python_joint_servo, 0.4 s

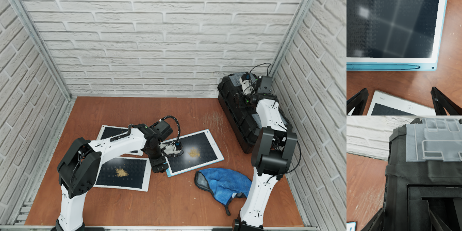R joints -13 122 107 -29 -19 -19, 576 -385 170, 73 15 -67, 22 -98 2, 57. L joints -43 117 88 -52 5 27, 294 3 49, 6 -17 -98, -95 -32 0, 89. Camera -122 -52 885, 63 0 -77, 0 -100 1
right.servo_j([-0.234, 2.125, 1.864, -0.513, -0.324, -0.328])
right.gripper.move(0.057)
left.servo_j([-0.753, 2.035, 1.531, -0.907, 0.082, 0.474])
left.gripper.move(0.089)

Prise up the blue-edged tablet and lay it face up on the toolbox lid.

right.servo_j([-0.245, 2.089, 1.971, -0.661, -0.327, -0.336])
right.gripper.move(0.080)
left.servo_j([-0.755, 2.059, 1.489, -0.842, 0.083, 0.481])
left.gripper.move(0.090)
